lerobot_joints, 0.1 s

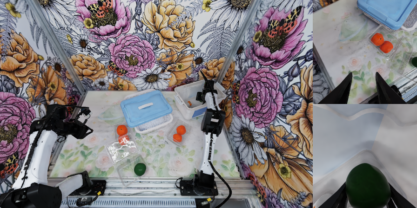R joints -13 152 138 -42 -1 0, 625 -450 51, 56 -13 -82, -24 -97 -1, 65. L joints 15 65 65 -68 22 41, 247 305 209, 45 -27 -85, -51 -86 0, 51. Camera -123 -68 867, 64 -1 -76, 0 -100 1
{"right_j1.pos": -13.1, "right_j2.pos": 151.8, "right_j3.pos": 137.7, "right_j4.pos": -41.8, "right_j5.pos": -0.5, "right_j6.pos": 0.2, "right_grip.pos": 70, "left_j1.pos": 15.5, "left_j2.pos": 64.6, "left_j3.pos": 65.0, "left_j4.pos": -67.7, "left_j5.pos": 22.1, "left_j6.pos": 41.0, "left_grip.pos": 55}

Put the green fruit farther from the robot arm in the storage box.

{"right_j1.pos": -12.7, "right_j2.pos": 152.6, "right_j3.pos": 138.5, "right_j4.pos": -40.3, "right_j5.pos": -0.2, "right_j6.pos": 1.1, "right_grip.pos": 64, "left_j1.pos": 15.5, "left_j2.pos": 64.6, "left_j3.pos": 65.0, "left_j4.pos": -67.7, "left_j5.pos": 22.1, "left_j6.pos": 41.0, "left_grip.pos": 55}
